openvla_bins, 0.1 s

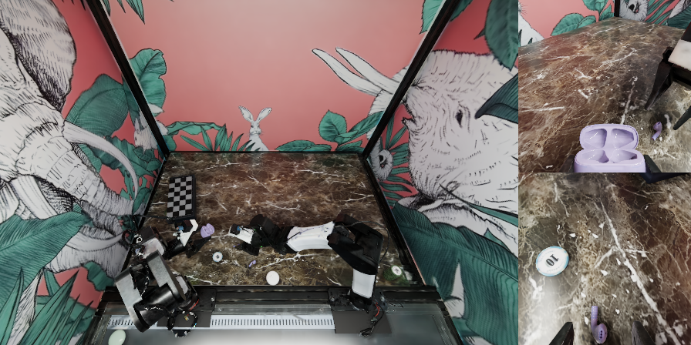R -81 284 855, -76 29 59, 19 -76 62, 43. L -214 237 819, 76 -26 60, 61 61 -51, 49. Camera 887, 0 -63 -77

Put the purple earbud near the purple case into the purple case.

128 132 130 128 128 126 118 128 128 128 128 128 128 105
